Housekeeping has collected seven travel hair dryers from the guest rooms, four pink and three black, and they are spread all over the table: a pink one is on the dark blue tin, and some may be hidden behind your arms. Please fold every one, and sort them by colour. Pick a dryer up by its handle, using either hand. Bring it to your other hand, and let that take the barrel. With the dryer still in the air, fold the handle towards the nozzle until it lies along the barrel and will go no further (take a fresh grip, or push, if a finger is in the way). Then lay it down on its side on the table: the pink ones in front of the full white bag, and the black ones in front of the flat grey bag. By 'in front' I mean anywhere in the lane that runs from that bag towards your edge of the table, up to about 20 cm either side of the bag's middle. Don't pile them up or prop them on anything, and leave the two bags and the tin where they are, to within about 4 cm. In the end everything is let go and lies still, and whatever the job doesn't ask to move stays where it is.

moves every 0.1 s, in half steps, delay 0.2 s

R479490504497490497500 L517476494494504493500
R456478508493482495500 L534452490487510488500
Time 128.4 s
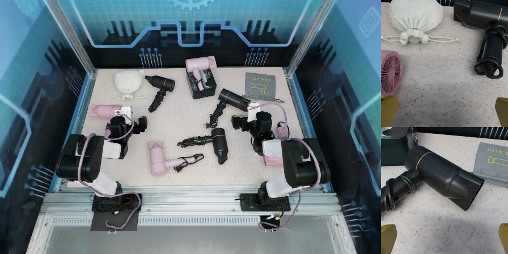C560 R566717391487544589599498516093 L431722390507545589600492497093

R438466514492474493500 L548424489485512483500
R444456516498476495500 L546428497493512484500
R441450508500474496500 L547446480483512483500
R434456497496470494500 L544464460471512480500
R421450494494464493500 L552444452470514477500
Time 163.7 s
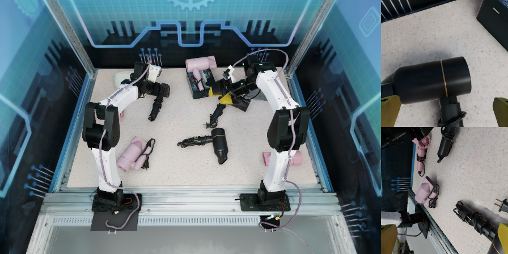C560 R527686390418557500556580521092 L459711429524574563593500464089

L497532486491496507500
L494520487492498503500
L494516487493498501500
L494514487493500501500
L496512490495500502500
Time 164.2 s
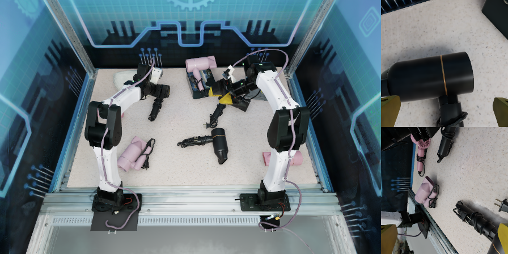C560 R527686390418557500556580521092 L459715428521576562594501467089

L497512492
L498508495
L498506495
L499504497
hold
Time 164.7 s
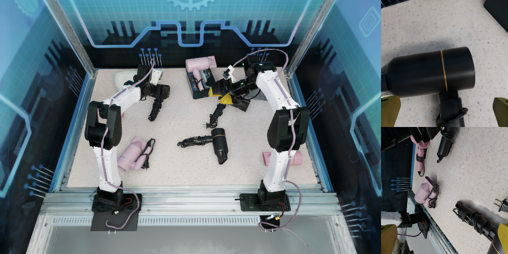C560 R527686390418558500556580521092 L459716427520577560594501467089

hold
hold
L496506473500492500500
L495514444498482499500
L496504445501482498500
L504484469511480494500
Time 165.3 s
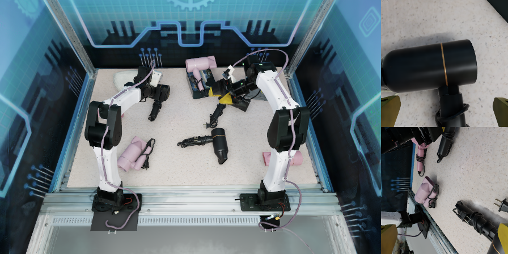C560 R527686390418558500556580521092 L457724421517582555595501469089

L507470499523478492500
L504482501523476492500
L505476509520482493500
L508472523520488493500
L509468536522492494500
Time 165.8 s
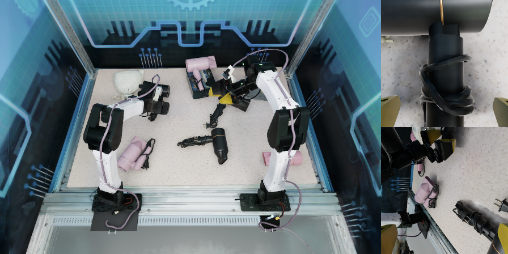C560 R527686390418558500556580521092 L457733411510584553598501479089

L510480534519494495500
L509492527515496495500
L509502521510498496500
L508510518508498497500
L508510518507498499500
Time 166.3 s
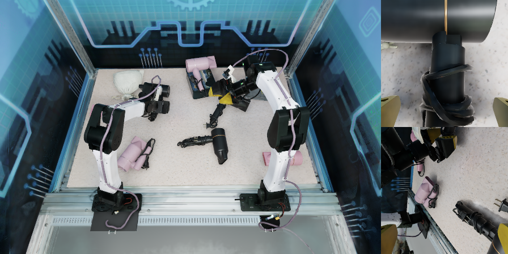C560 R527686390418558500556580521092 L457732414510581558598501482089

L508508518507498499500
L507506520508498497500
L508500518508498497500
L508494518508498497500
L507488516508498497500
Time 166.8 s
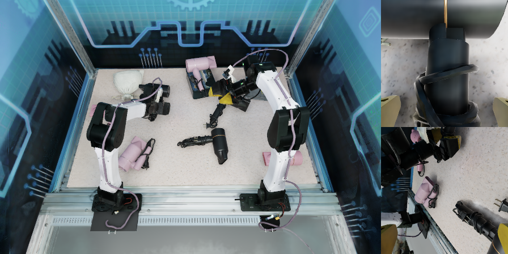C560 R527686390418558500556580521092 L457736415510581558598501482089

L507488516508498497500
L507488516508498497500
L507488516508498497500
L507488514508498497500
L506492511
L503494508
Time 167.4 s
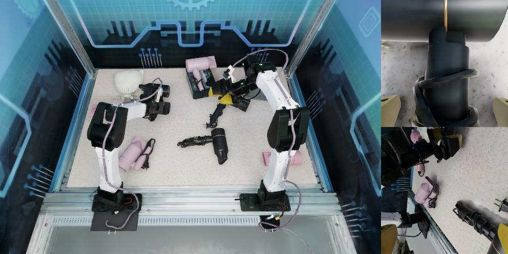C560 R527686390418558500556580521092 L458735416510580559599500483089

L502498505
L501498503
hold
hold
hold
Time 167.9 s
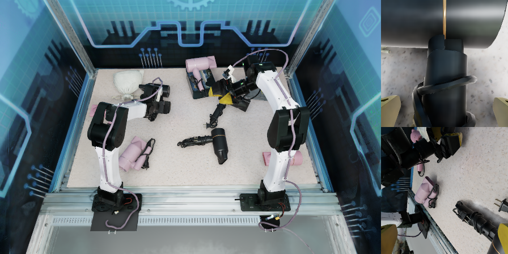C560 R527686390418558500556580521092 L458735417510579561599500484089

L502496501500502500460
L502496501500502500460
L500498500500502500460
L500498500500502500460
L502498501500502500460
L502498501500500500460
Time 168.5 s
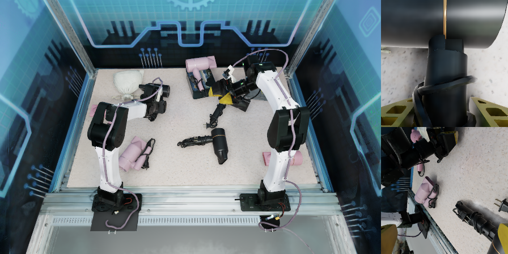C560 R527686390418558500556580521092 L458735417510579561599500484044

L502496501500500500460
L512474492499510502490
L524448484499520502490
L540414464499536502490
L554380446501550503490
L562354437506558500490
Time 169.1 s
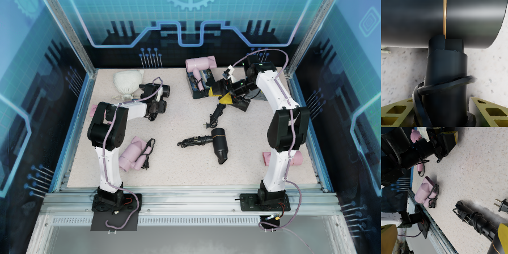C560 R527686390418558500556580521092 L459734415511581558598501480044

L550368462514544497490
L546362467521544496490
L542372465526546495490
L546370454527552496490
L558376448529558492490
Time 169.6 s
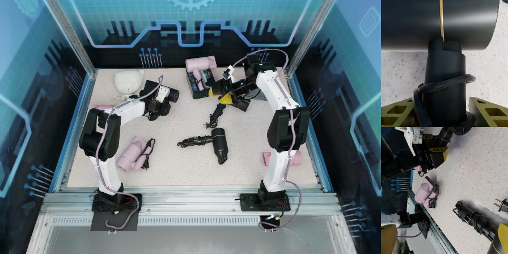C560 R527686390418558500556580521092 L466721404524584549589502454043

L565392440527560491490
L572412434519562490490
L575424431512562492490
L557432450513546490490
L559426450513544488490
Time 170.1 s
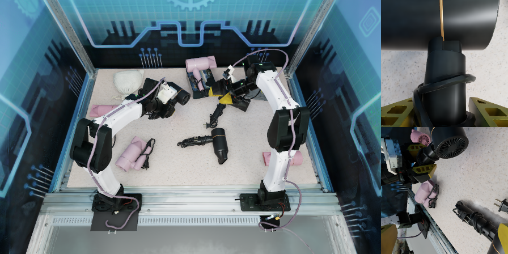C560 R527686390418558500556580521092 L476711394539581543570504428043

L563414456517542483490
L565408457518540481490
L565408457519538480490
L557410465522532478490
L548412472522528478490
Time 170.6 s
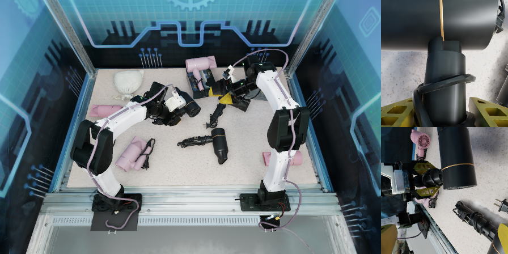C560 R527686390418558500556580521092 L485711384546584530553501415043

L542416476522524478490
L537424478519520480490
L532430479516518481490
L530434478515518480490
L529436477514518482490
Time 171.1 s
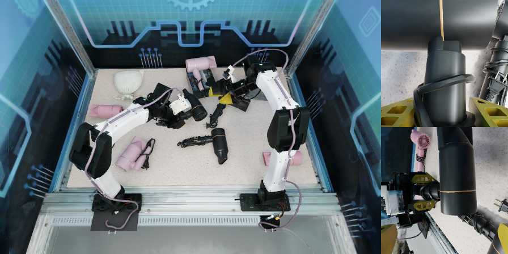C560 R527686390418558500556580521092 L490708379551582527544502410043

L529436477514518482490
L527438476514516482490
L523438481514514482490
L519438486514512482490
L515440489514512482490
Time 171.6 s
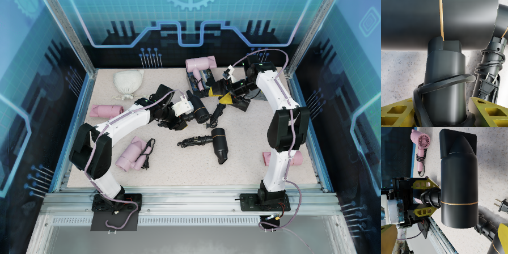C560 R527686390418558500556580521092 L493707377552581525540502409043

L515442489514510482490
L515442489514510482490
L516446493513510484490
L515458500512508487490
L511476504508504490490
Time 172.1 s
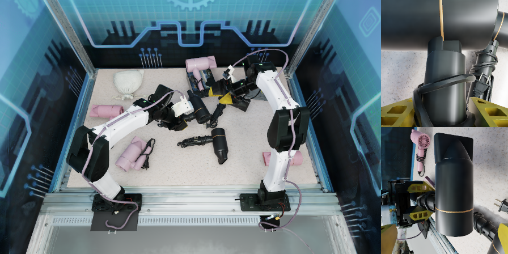C560 R527686390418558500556580521092 L493703375556578526538503408043

L509490506504502495490
L504496506
L500498504
hold
hold
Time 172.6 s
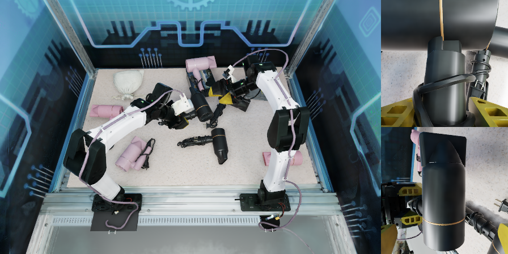C560 R527686390418558500556580521092 L495700375560575527536505407043

hold
R475514498498496499500
R449528497496492499500
R434540497494490498500
R454540503493494497500
R466548510491500496500
R473548513493504497500
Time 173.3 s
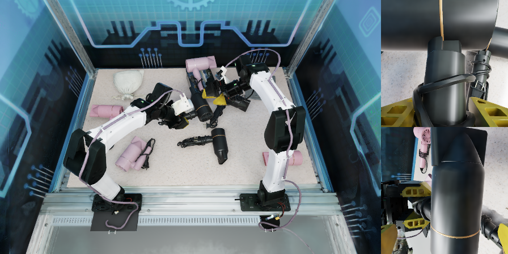C560 R518687388418557495554580525092 L495700376560575527536505407043

R472546510494504498500
R473550504493502497500
R480552503491502496500
R484550502491502496500
R481552499493500497500
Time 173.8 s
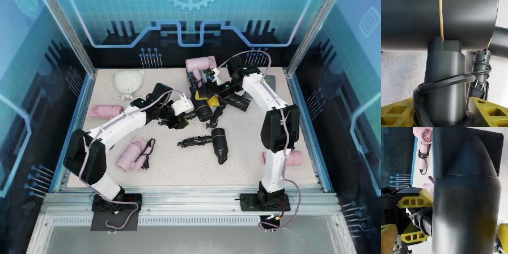C560 R513690390418558496555580525092 L495700376560575527536505407043

R480552496492500499500
R478552496490500498500
R478548496490500498500
R483544495491498501500
R485542494491498501500
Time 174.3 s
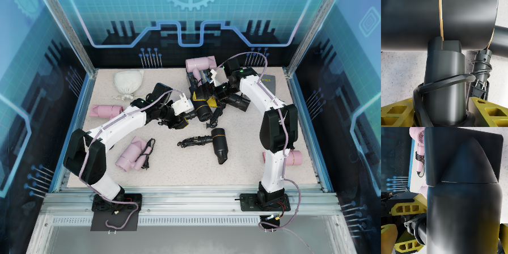C560 R510692390419559497557579524092 L495700376560576527536505407043

R490540494491498501500
R492538493489498500500
R494536493489498500500
R494536493489498500500
R496532494491498501500
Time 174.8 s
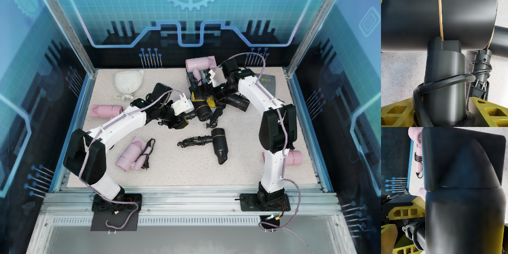C560 R509694390419559497557579524093 L495700376560575527536505407043

R500520496493500501500
R501504498
R500494500
R500494500
R502496501
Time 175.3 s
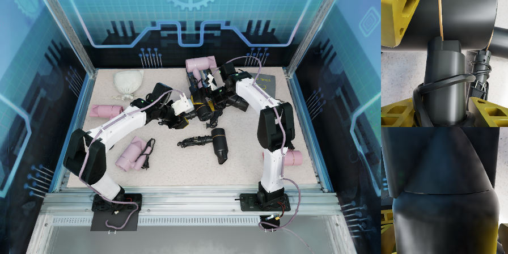C560 R508698389419559494557579521093 L495700376560575527536505407043

R502496501
hold
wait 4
R502498501500500500460
R502498501500500500460
R502498501500500500460
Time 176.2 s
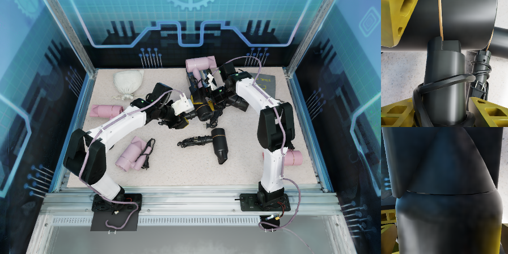C560 R508698389419559494556580521072 L495700376560575527536505407043

R501498498500500500460
R499498497500500500460
R501498498500500500460
hold
hold
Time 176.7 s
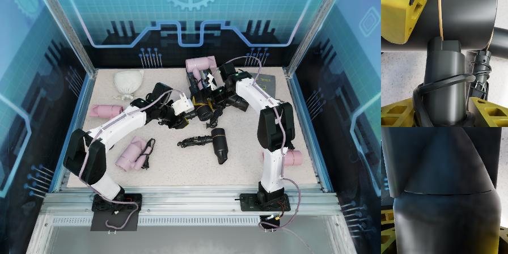C560 R508698389419559494556580521065 L495700376560575527536505407043

L500502500500498500528
L500502500500498500528
L500502500500498500524
R498494499 L490520487493498506500
R498492499 L487530480488498508500
R498492499 L487530480488498508500
